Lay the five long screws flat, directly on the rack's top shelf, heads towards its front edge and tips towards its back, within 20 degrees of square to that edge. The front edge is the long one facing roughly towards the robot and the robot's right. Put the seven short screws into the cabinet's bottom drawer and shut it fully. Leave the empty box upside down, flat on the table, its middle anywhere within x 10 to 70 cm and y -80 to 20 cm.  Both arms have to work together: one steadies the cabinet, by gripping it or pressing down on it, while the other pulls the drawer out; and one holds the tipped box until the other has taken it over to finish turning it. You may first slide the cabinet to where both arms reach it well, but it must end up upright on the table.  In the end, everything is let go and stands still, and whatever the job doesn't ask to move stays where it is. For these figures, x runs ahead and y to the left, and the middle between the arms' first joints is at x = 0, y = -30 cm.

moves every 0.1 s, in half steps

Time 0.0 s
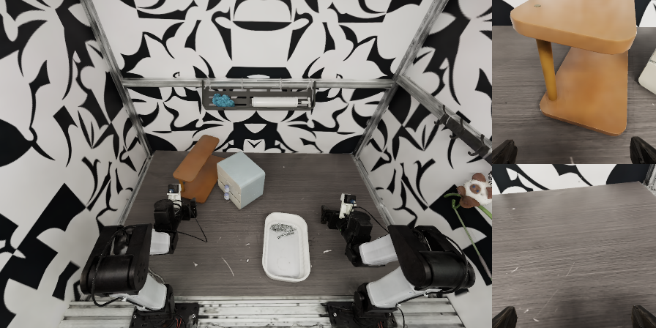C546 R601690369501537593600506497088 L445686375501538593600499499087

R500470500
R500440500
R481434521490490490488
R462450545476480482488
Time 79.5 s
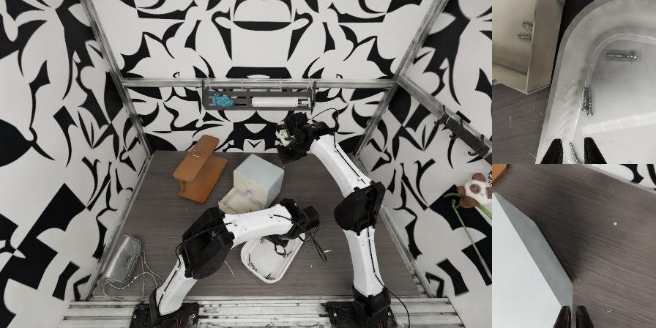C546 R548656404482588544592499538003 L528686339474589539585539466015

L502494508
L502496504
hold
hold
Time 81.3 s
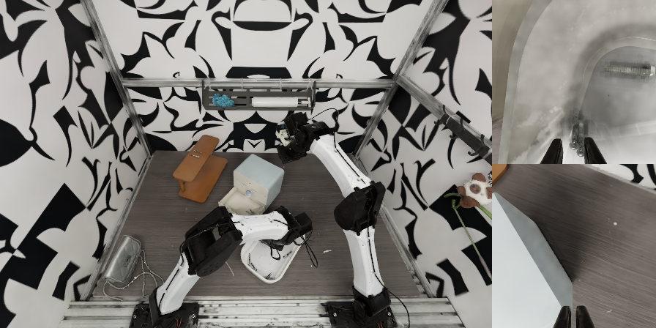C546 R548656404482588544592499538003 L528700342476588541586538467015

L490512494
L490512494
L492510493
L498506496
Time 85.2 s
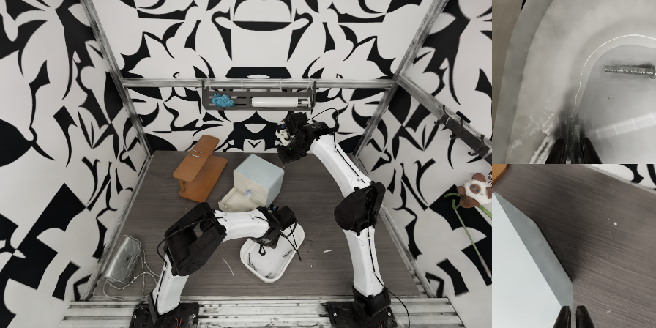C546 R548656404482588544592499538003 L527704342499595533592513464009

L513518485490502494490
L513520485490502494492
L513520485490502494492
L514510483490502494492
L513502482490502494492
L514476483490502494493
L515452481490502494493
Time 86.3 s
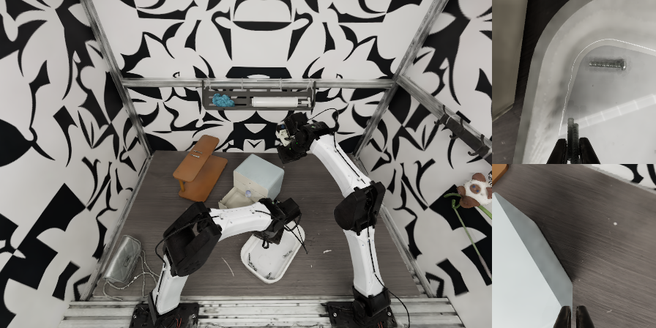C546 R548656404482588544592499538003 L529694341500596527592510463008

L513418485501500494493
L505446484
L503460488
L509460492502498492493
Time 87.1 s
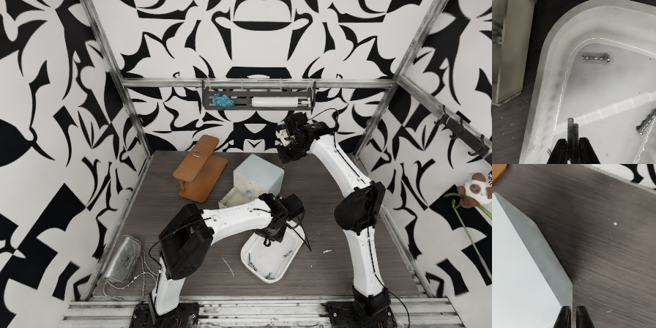C546 R548656404482588544592499538003 L530687339502596527592509463008

L508484502
hold
L500504500
L498506499
L500506500
L500506500
L500506500
L500506500
L500506500
L500504500
L500504500
L500506500
L500504500
L500504500
L500504500
L500504500
L500504500
L485482530499472495493
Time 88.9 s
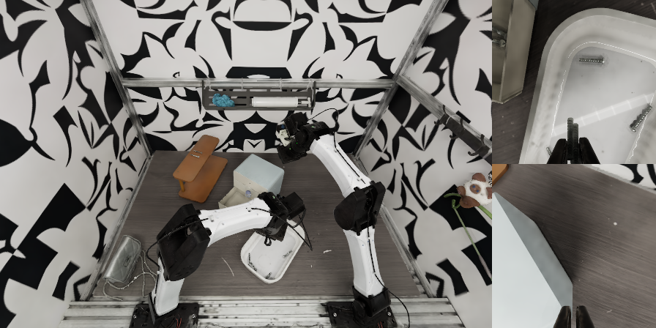C546 R548656404482588544592499538003 L531685339503596528593508464007

L471460562495446488493
L453450590495416481493
L430452610495394476493
L413474602492386477493
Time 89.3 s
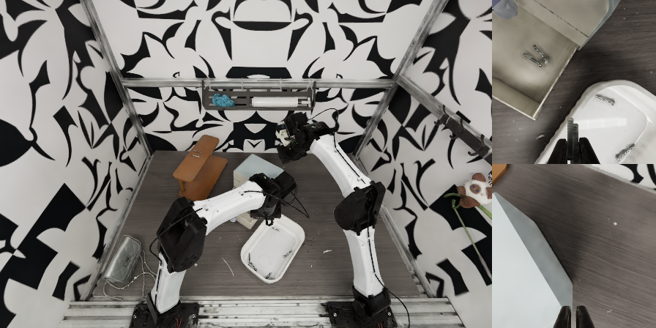C546 R548656404482588544592499538003 L525677354503595530600497502007

L409490593491384476493
L406506587490384473493
L405514588493382473493
L417538572496398475493
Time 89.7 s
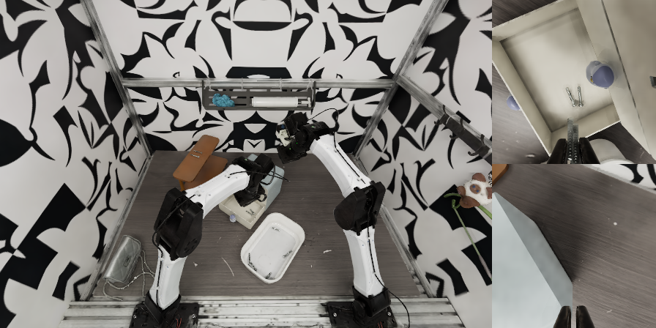C546 R548656404482588544592499538003 L510678370497596527581486557007

L430560557497412477493
L463578532497444485493
L486588520499468490500
L504584514500484493500
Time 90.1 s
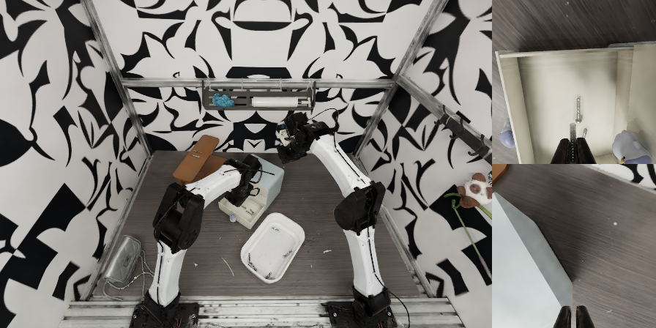C546 R548656404482588544592499538003 L502689375495597524560483578003

L506576513501492494500
L506558513502496497497
L505548512
L502532508501498498514
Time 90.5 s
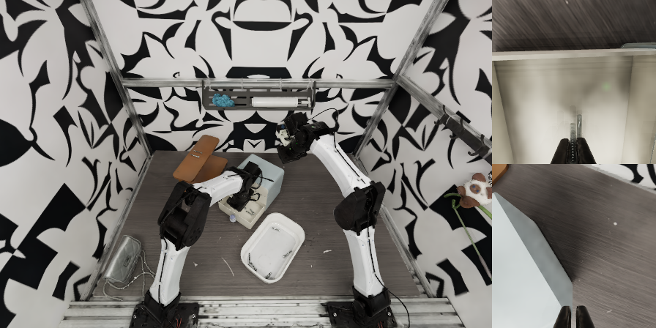C546 R548656404482588544592499538003 L504698377496597525559481579004

L498520503501498498512
L494514499498498499509
L493512496
L492498493
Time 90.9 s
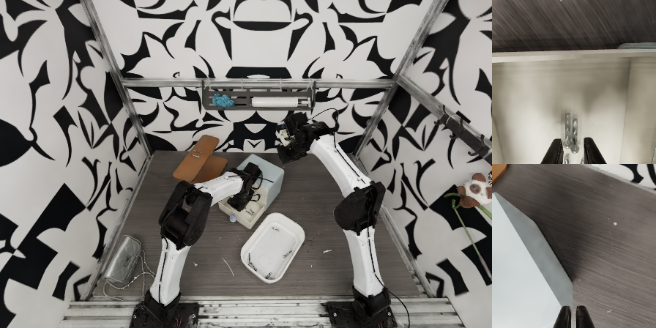C546 R548656404482588544592499538003 L504699378497596527558480579014

L489486491
L488464489
L488444489
L490416490
L491394492
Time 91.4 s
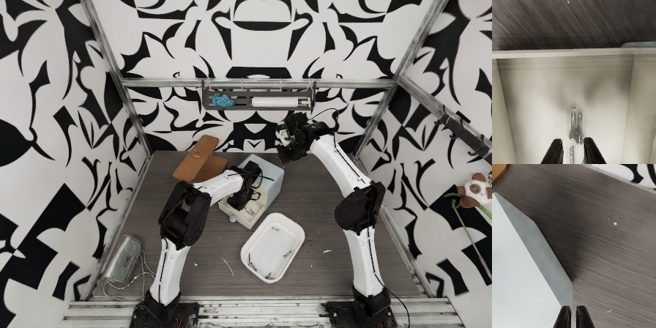C546 R548656404482588544592499538003 L504695377496597524559483579014

L503364499511498493500
L511346504518500489500
L527330497523500488505
L540318486524502486505
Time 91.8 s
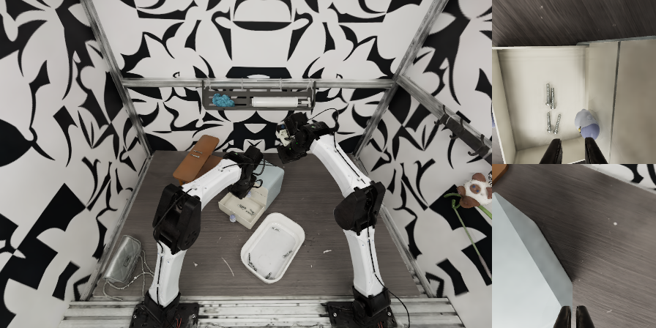C546 R548656404482588544592499538003 L508675379502595532557472577017

L564336456520504489506
L577356434515504490500
L588432412501504498500
L594494402490504506500
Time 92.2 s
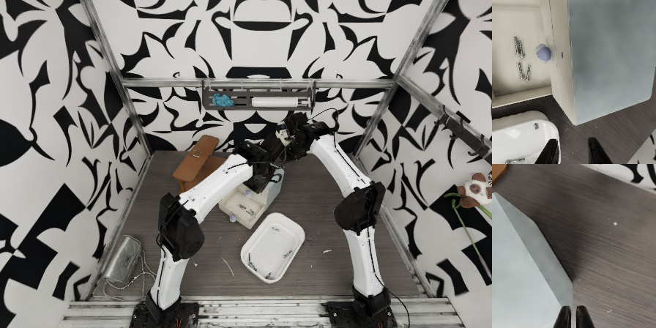C546 R548656404482588544592499538003 L525654369513591540560461570021

L582570406481502517500
L573618417477500524500
L552634430481496526500
L536632438485496522500
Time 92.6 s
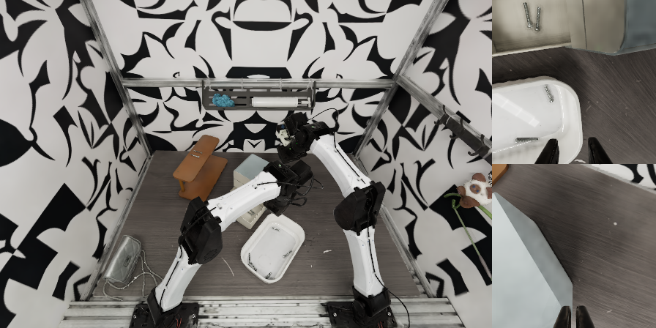C546 R548656404482588544592499538003 L540672354505596528566476571021

L517610459493494517500
L509586477499494509500
L504548498502494504500
L500520507506496501500
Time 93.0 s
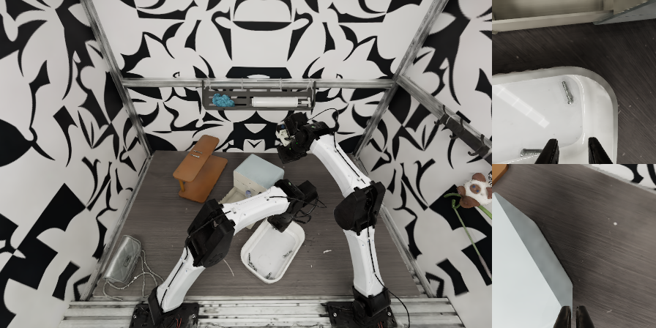C546 R548656404482588544592499538003 L542685349501597524566482573021

L498504511506498501500
L494502506
L489502503
L487502502501498505500
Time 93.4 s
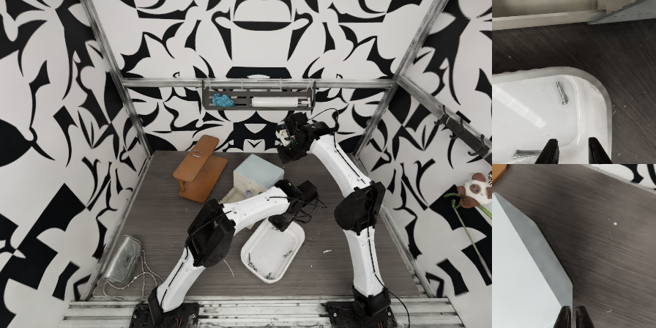C546 R548656404482588544592499538003 L543685350501597525566480573021

L490502501
L493500500
L493500500
L494500499
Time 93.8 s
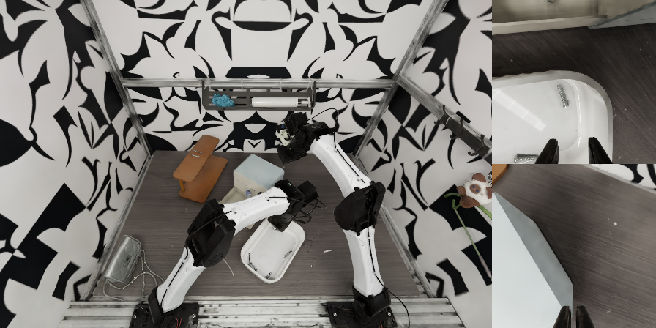C546 R548656404482588544592499538003 L542685350500596526566480573021

L497500498
hold
hold
hold
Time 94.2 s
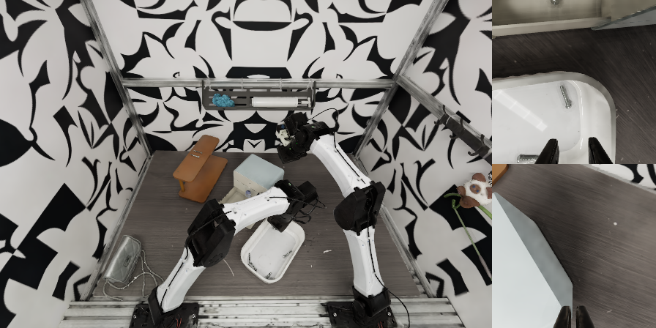C546 R548656404482588544592499538003 L541685350499597526566481573021

hold
hold
L500522507501502498500
L500544512501504498500
L500564512
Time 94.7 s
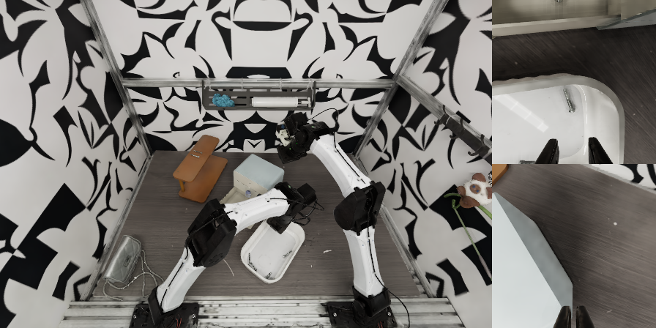C546 R548656404482588544592499538003 L541689349498597525566482573021

L506566513502508497500
L512564516503506495500
L512562516503506495500
L510548515503504495500
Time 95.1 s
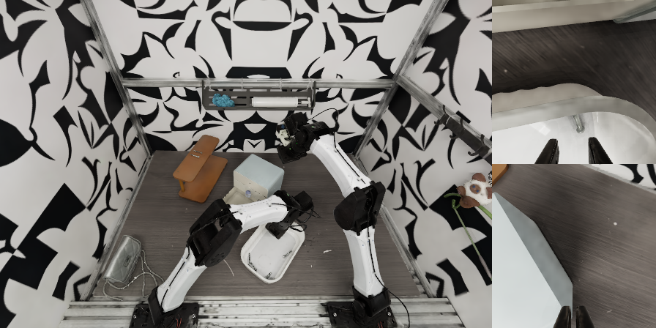C546 R548656404482588544592499538003 L541699350498597525567482572021

L508532514
L509516512
L506510510
L502510508
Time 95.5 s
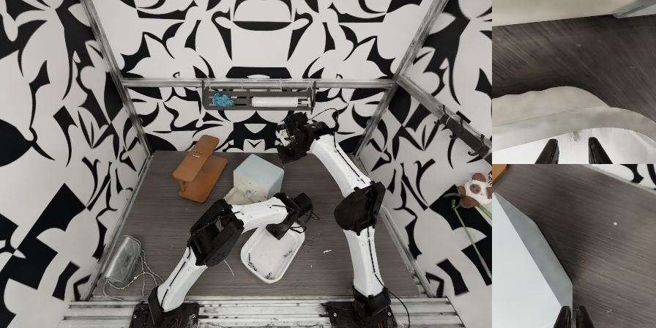C546 R548656404482588544592499538003 L542701350500596527567480571021

L499510506
L499510506
L497510505
L497508505
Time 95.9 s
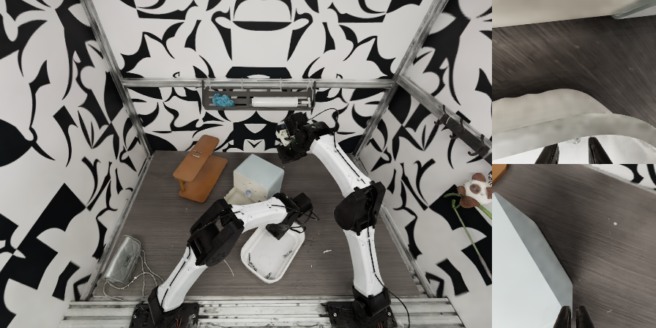C546 R548656404482588544592499538003 L542701351501596527567480571021

L499506502
hold
hold
L502508497
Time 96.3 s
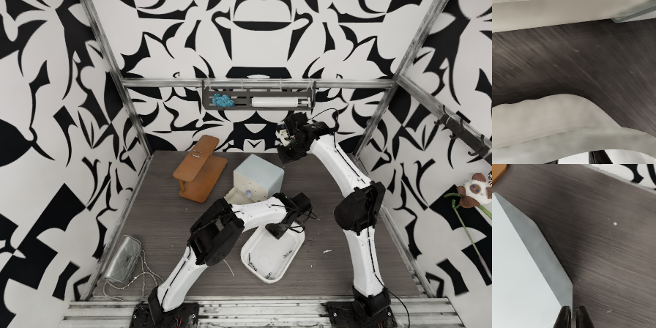C546 R548656404482588544592499538003 L541702351501596527568480571021

L502516497
L502520497
L502520497
L504514498
